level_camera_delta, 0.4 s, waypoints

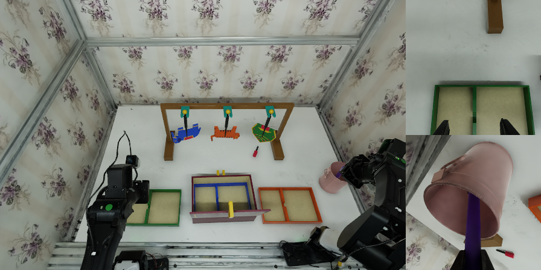R 520 734 396, 0 88 48, -69 35 -63, 15. L -222 712 327, 0 78 63, 100 0 0, 46. Camera 891, 0 79 61, 100 0 0

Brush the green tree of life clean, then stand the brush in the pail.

R500500500500500500545 L500500500500500500501
